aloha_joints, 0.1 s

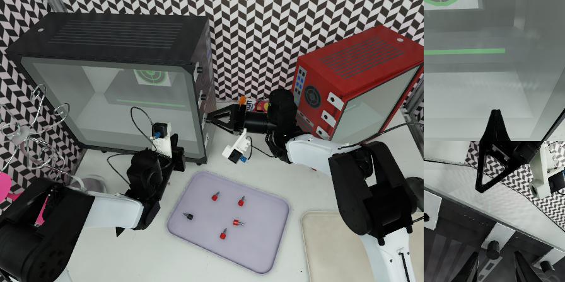R joints 22 135 96 42 -59 -118, 498 60 202, 15 99 1, -48 7 87, 39. L joints -20 106 40 60 -11 -1, 470 169 151, 98 -16 -12, -16 -99 0, 0. Camera 2 -2 725, 62 9 -78, 5 -100 -8
[-0.344, 1.856, 0.706, 1.046, -0.185, -0.018, 0.00, 0.384, 2.363, 1.669, 0.731, -1.027, -2.058, 0.42]

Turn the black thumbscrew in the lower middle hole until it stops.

[-0.344, 1.856, 0.706, 1.046, -0.185, -0.018, 0.00, 0.386, 2.358, 1.654, 0.736, -1.018, -2.056, 0.40]
